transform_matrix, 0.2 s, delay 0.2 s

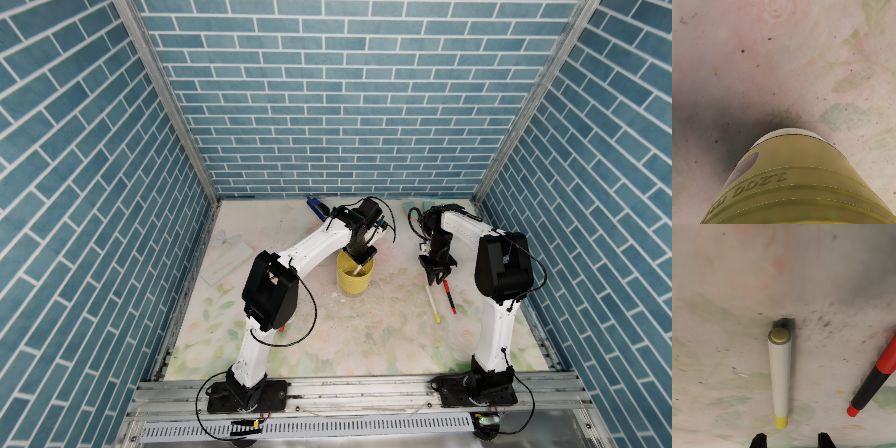R 304 -254 65, -39 -4 -92, 9 -100 0, 23. L 352 -14 140, 19 -24 -95, -76 -65 1, 23. Camera -121 89 876, 64 -3 -77, -2 -100 1
right matrix: 0.917 0.093 -0.388 0.304 0.085 -0.996 -0.038 -0.254 -0.390 0.002 -0.921 0.065; gripper: 0.023
left matrix: 0.617 -0.763 0.194 0.352 -0.724 -0.646 -0.242 -0.014 0.310 0.009 -0.951 0.140; gripper: 0.023

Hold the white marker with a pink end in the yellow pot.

right matrix: 0.917 0.093 -0.389 0.304 0.085 -0.996 -0.038 -0.254 -0.390 0.002 -0.921 0.065; gripper: 0.024
left matrix: 0.631 -0.757 0.166 0.349 -0.732 -0.653 -0.194 -0.016 0.255 0.001 -0.967 0.100; gripper: 0.024
